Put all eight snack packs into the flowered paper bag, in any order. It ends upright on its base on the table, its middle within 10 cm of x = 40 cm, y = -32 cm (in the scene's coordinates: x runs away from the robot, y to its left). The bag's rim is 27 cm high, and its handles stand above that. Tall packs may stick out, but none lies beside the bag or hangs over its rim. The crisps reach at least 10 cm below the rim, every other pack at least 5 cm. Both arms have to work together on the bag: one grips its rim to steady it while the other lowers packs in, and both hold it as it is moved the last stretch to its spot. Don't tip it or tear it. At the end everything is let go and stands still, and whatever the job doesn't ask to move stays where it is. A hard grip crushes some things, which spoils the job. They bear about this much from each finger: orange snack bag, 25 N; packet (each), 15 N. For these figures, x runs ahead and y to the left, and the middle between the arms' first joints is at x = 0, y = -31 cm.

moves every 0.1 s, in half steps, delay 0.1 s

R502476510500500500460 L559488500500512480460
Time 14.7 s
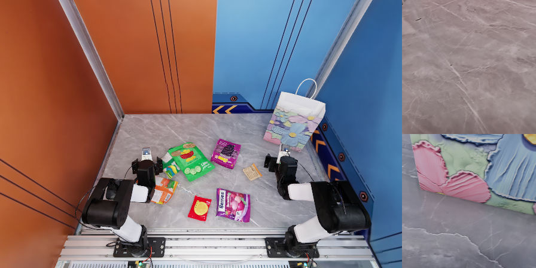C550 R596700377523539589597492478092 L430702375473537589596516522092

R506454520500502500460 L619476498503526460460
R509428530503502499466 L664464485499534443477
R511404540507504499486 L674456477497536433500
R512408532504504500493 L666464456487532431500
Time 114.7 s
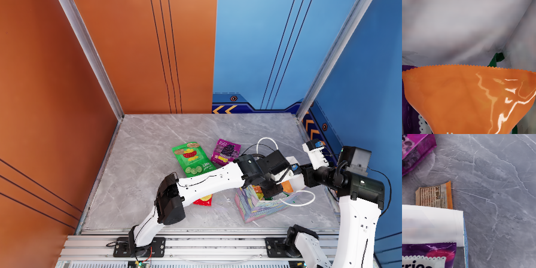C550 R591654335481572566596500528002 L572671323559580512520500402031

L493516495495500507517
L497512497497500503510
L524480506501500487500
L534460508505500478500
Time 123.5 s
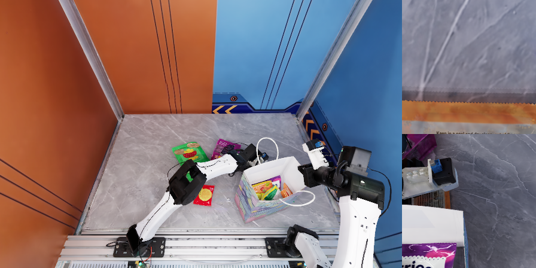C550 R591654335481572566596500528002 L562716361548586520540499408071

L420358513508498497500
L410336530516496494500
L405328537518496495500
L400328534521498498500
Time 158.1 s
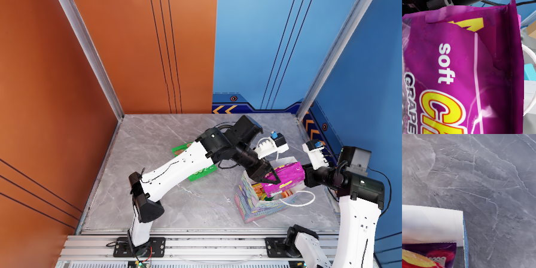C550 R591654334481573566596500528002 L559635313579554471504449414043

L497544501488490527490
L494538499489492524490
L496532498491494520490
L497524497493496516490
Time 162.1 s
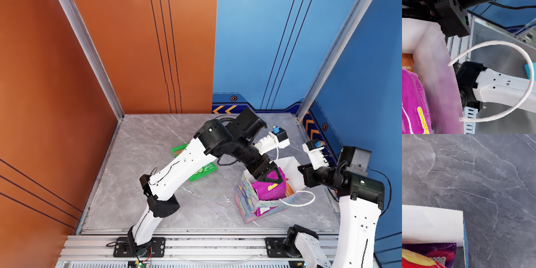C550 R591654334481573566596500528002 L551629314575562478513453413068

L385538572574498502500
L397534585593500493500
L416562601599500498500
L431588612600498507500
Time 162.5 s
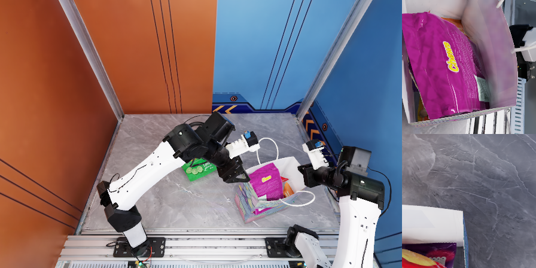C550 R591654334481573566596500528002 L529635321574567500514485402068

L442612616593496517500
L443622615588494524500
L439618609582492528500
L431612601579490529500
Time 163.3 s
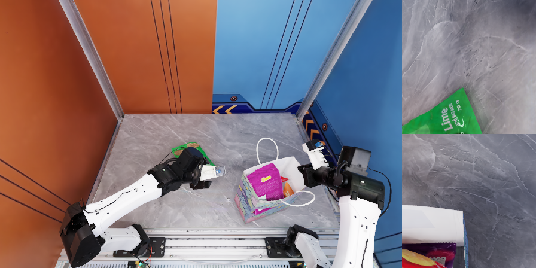C550 R591654334481573566596500528002 L504676341553569549508554416068

L412586551552488536500
L415576543548488534500
L423562536541488531500
L428554529535486529500
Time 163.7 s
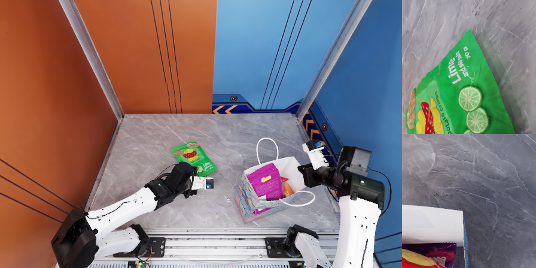C550 R591654334481573566596500528002 L491691344540565564498571429069

L451532526526488520500
L471514522517490512500
L483502519511492505500
L485506515505492502500
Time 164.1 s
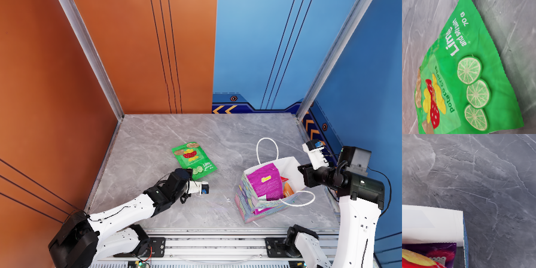C550 R591654334481573566596500528002 L487693346535561571494577436069

L484512511503492503500
L485516509500492504500
L487518505500494504500
L490516502
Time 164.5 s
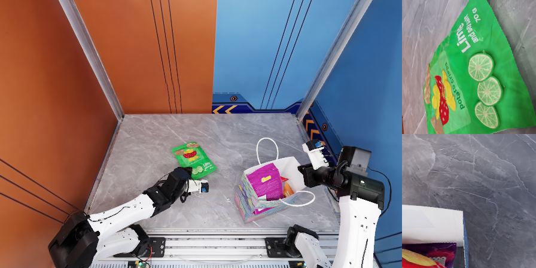C550 R591654334481573566596500528002 L486693347533559573496579438069

L493514501
L498508499
hold
hold
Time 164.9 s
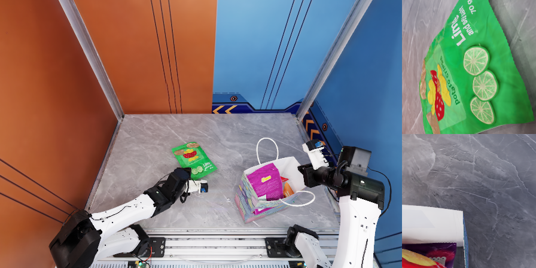C550 R591654334481573566596500528002 L485694348531560574495578438069

hold
L502532501498500499482
L502562501498500499482
L500556500498500499490
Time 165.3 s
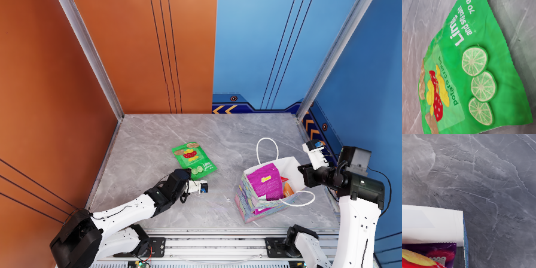C550 R591654334481573566596500528002 L485699347531561573494577437051

L505544504
L511524514508500492500
L516522523508500492500
L515522524505500493500
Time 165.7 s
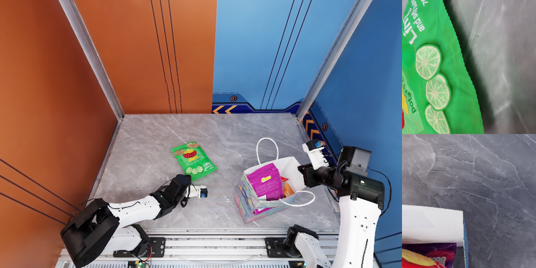C550 R591654334481573566596500528002 L484710347529564571493576435051

L521504536506500492500
L525492542508502492500
L522484534508502492500
L525486533504504495500
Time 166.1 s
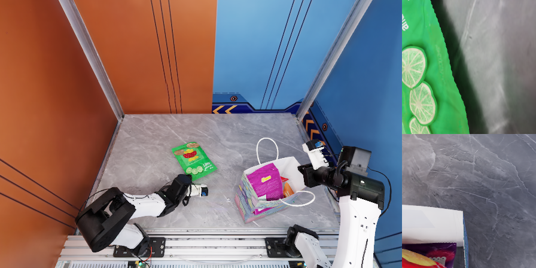C550 R591654334481573566596500528002 L485712352528562573495577437051

L525490528502504495500
L526490531500504496500
L521490522500504496500
L520492520
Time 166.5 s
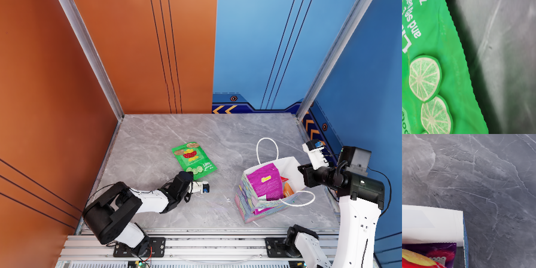C550 R591654334481573566596500528002 L487712355528561574496578437051

L520492520
L521494522
L521494522
L520496520
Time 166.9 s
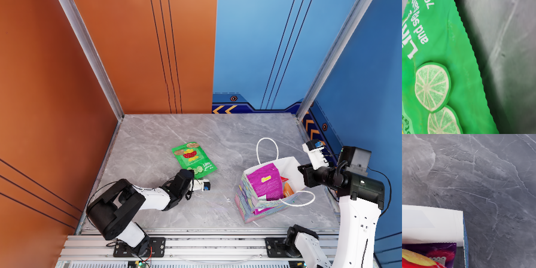C550 R591654334481573566596500528002 L488712358529561574496578438051

L516496514
L514496508
L513496506
L513496506
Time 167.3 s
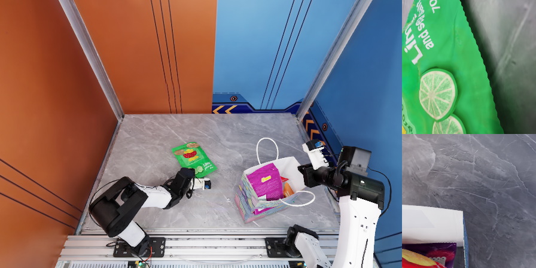C550 R591654334481573566596500528002 L488712359529560574496578438051

L511496505
L509496504
L505496502
L504496502
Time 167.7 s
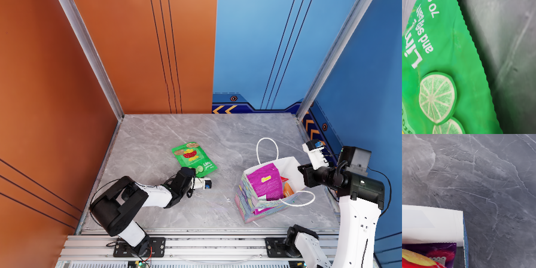C550 R591654334481572566596500528002 L490712359531561573496578437051

L502496501
hold
hold
hold
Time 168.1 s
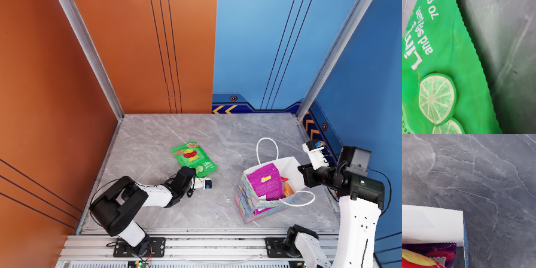C550 R591654334481572566596500528002 L490712359531561573495577437051

hold
L502498501503500499491
L502496501502500501491
L502496501503500499482
L502496501503500499482
L500498500503500499482
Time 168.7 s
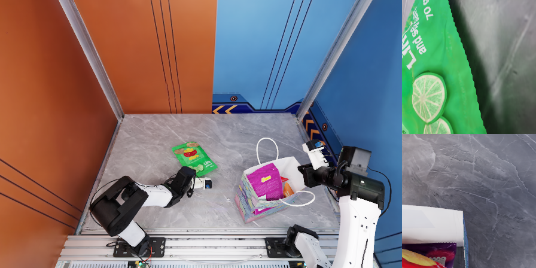C550 R591654334481572566596500528002 L490712359531561573495577437027

L499498502503500499483
L500498500500500500485
L497506497497500501487
L494516489492500503489
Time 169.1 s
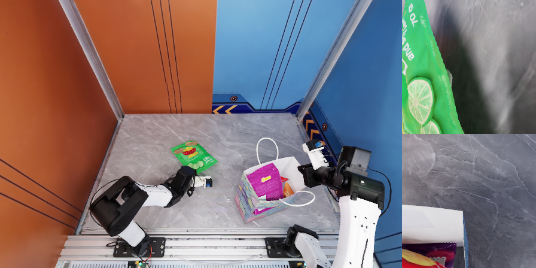C550 R591654334481572566596500528002 L491709361532557576496580441015

L492518488492500503489
L494518489492500503494
L494518489492500503494
L494518489492500503495
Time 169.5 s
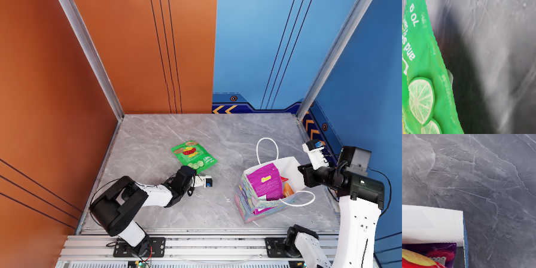C550 R591654334481572566596500528002 L491709361532557576496580441013

L494518489492500503490
L494518489492500503490
L494518489492500503490
L494518489492500503490
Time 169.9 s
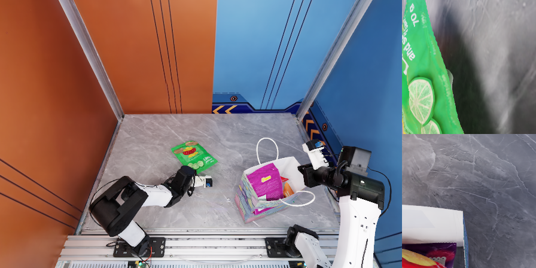C550 R591654334481572566596500528002 L491709361532557575496580440013

L494518489492500503490
L496516489492500503490
L495516491493500501490
L495516491493500501490
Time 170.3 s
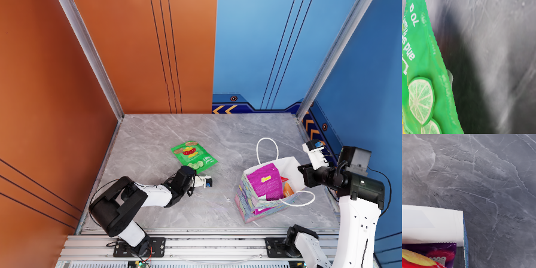C550 R591654334481572566596500528002 L491709361532558575497580440013

L497514492
L497514492
L496512494
L496512494
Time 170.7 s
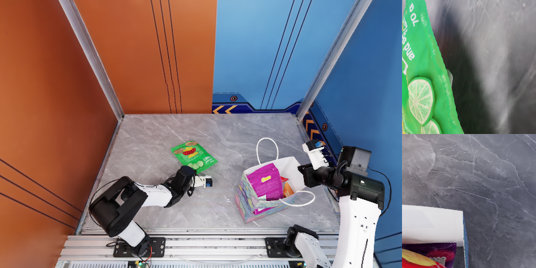C550 R591654334481572566596500528002 L491709361532558575497580440013

L496512494
L496512494
L496510494
L496510494
L498510495
L498510495
L498508495
L498508495
L499508497
L499506497
L499506497
L499506497
L499504497
L499504497
L499504497
L499504497
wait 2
L495486487
L491468476
L489444467
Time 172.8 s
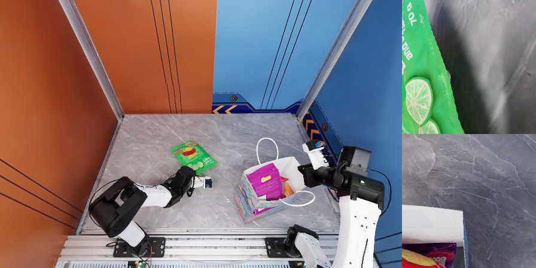C550 R591654334481572566596500528002 L489709358532560573496578438013

L490424467503498499490
L505394478507498490490
L521366492510496483490
L544332509512496468490
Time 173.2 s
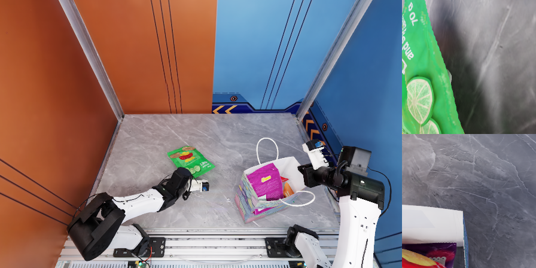C550 R591654334481572566596500528002 L486703350531567568496572431013

L566298523518496455490
L582264532523496443490
L593236537530498432490
L593214532533498425490
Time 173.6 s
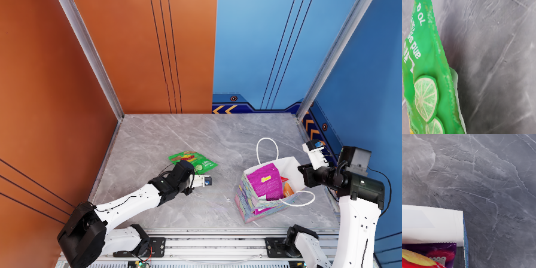C550 R591654334481572566596500528002 L492689347536571560506562422012

L587198525537498420490
L579186515539498417490
L569174507542498416491
L559166495543500414491
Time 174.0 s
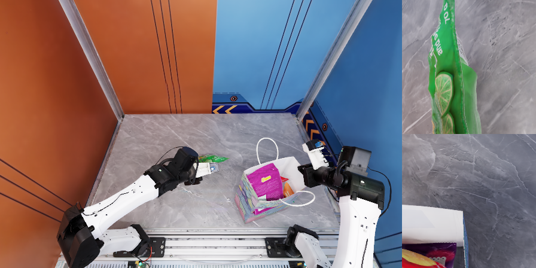C550 R591654334481572566596500528002 L502667344550567554521552417011

L550162485542502411491
L539164471540506410491
L530164461538508410491
L523168447533510410491
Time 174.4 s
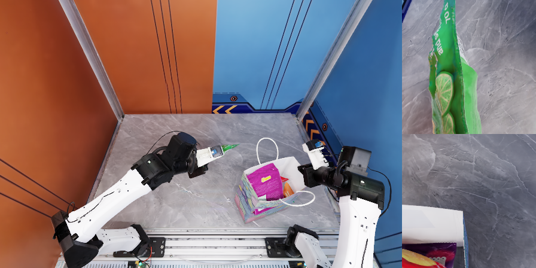C550 R591654334481572566596500528002 L508640338566556549532539413010

L519174438529512410491
L523194429518516414491
L524214425508520418491
L535252426493520427491
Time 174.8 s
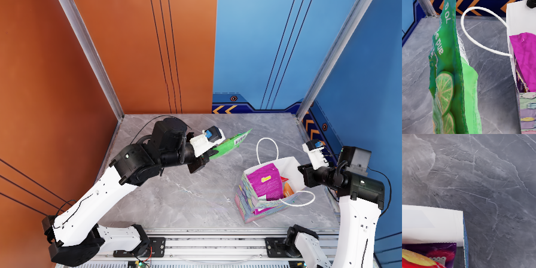C550 R591654334481572566596500528002 L513614327581544538533518407010

L542282429483520435491
L550328441475518447491
L556362453472516455491
L534376472493508457491
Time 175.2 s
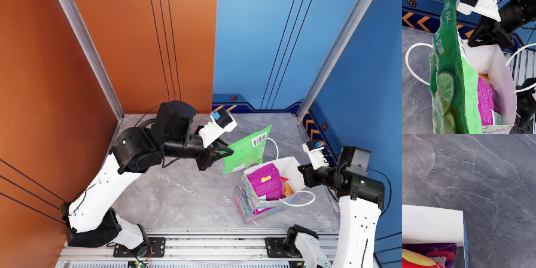C550 R591654334481572566596500528002 L523605317587548515526482405010

L514372484516502454491
L498374490530500457491
L496374494537500457491
L495374496541500457491
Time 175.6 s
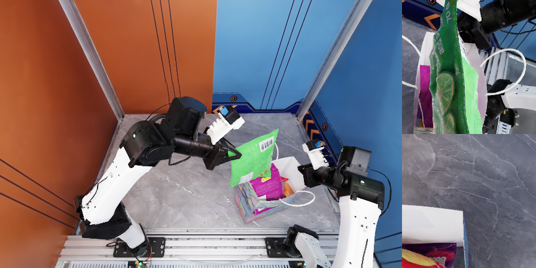C550 R591654334481573566596500528002 L525604315587548509526470408010

L497376501543500458491
L499376506544498456491
L501378512543496458491
L505390513540496459491
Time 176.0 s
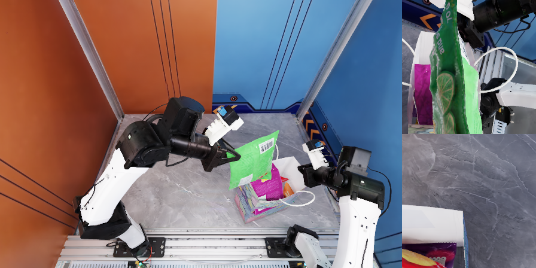C550 R591654334481573566596500528002 L523601313588546510524473407010

L512402516534496463491
L518422519527498468491
L523438521520498474491
L526448520515500476491
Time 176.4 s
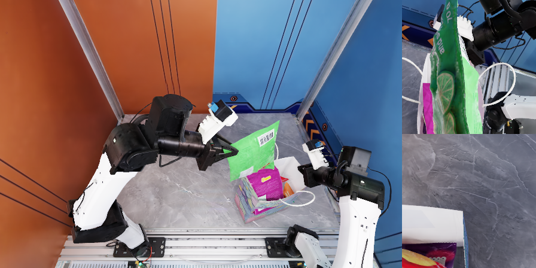C550 R591654334481573566596500528002 L522595313591538514523480405010

L525454518513500480491
L522460514511500481491
L518470513508500486491
L514476508506500487491
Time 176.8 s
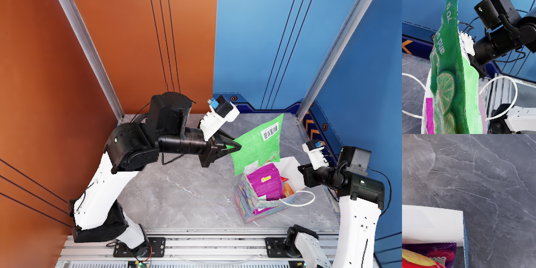C550 R591654334481573566596500528002 L523591314593532516522483404010

L510484507503500493491
L507492503
hold
hold
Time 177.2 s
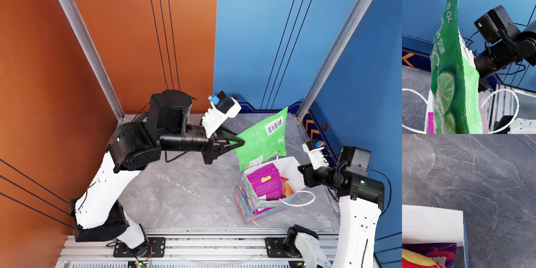C550 R591654334481573566596500528002 L525589315594529517522484404010

L496498498
L495498498
L497498497
L497498497
L497498497
L496498498
L497500497
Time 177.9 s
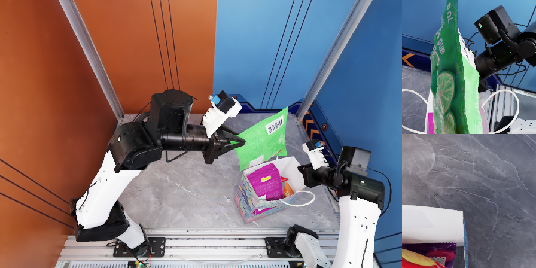C550 R591654334481573566596500528002 L525589315594529517522484404010

hold
L499504497
L498504499
L508516492503498488491
L517526486505498478491
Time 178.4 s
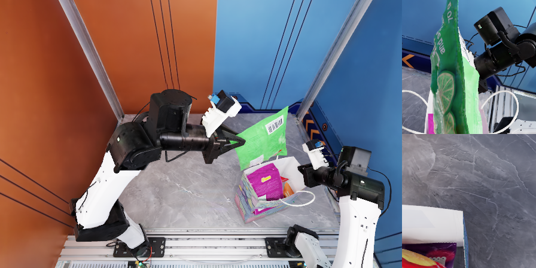C550 R591654334481573566596500528002 L525590315594528517522484404010

L516520488508498477491
L515484496515494467491
L514464504519490462491
L510478502515490467491
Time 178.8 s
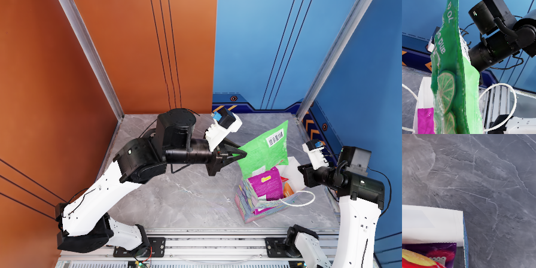C550 R591654334481573566596500528002 L528598313596523516521483404010

L507478503511492474491
L505478509510492478492
L503484508509492480491
L500494504507494484492
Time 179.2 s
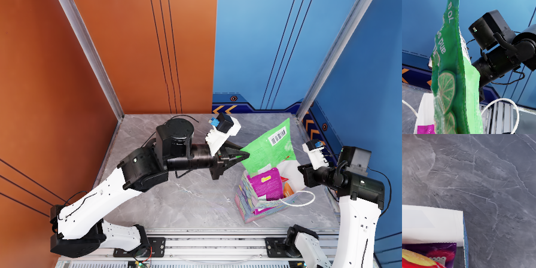C550 R591654334481573566596500528002 L529598313597515519521484404010

L499498502506494485492
L498496504506494485491
L497492501506494485492
L495486502506494487492
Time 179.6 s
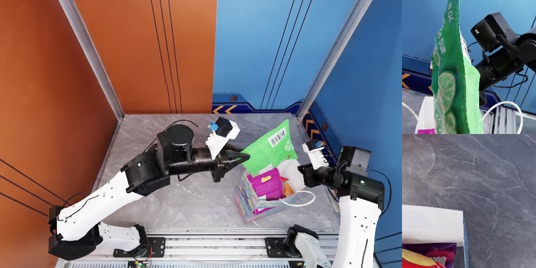C550 R591654334481573566596500528002 L530601313597512520522484404010

L495482502505496489492
L495482502506496492492
L495488502505496493492
L493488501505496493492
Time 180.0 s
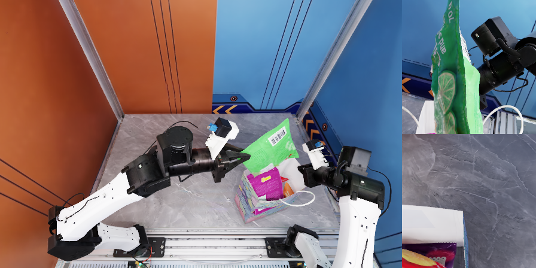C550 R591654334481573566596500528002 L530600313597510521522484404010

L496492500502496495492
L496494498
hold
L501504503
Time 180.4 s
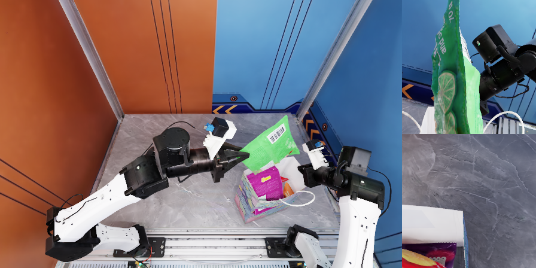C550 R591654334481573566596500528002 L529598313597506522523485404010

L501506503
L502506501
hold
hold
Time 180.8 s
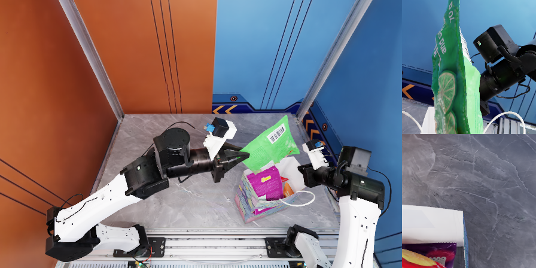C550 R591654334481573566596500528002 L529599313597507523523485404010

hold
L498510505
L495520511
L491526516502500501492
L488524517
L488516517505504498492
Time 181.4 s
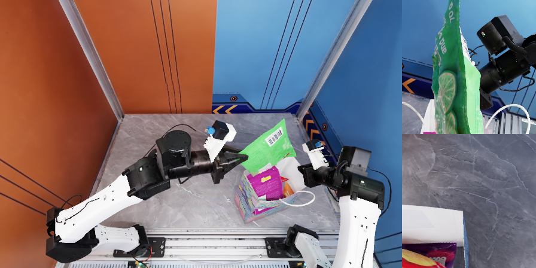C550 R591654334481573566596500528002 L529604315597509523525485404010

L489510515506506496492
L492508514508506497492
L492512514508506497492
L493512512508508497492
